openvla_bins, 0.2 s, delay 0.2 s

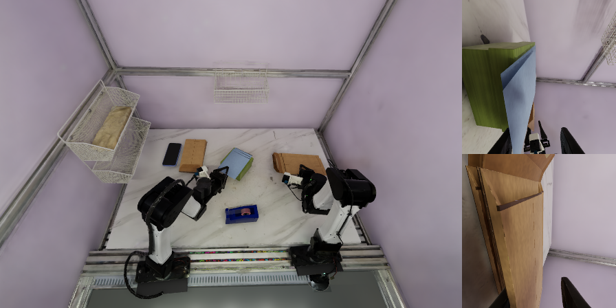R 364 83 981, 0 -57 82, 4 -82 -57, 43. L -24 86 904, 54 -56 63, 10 -70 -70, 44. Camera 875, 3 -61 -79

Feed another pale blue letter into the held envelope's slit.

128 128 128 128 128 129 0 128 128 128 127 127 128 0
